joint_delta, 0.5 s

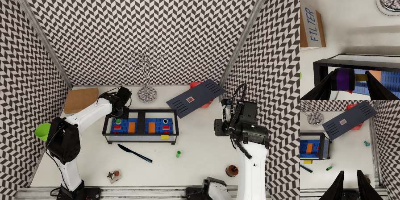R joints -16 56 70 -69 -9 -13, 236 -343 269, 58 0 -81, 0 -100 0, 31. L joints -29 109 89 -55 -18 -25, 391 148 125, 37 15 -92, 0 -99 -16, 66. Camera -119 -37 889, 63 0 -78, 0 -100 -1

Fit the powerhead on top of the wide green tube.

R500500500500500500501 L490501494498499491493
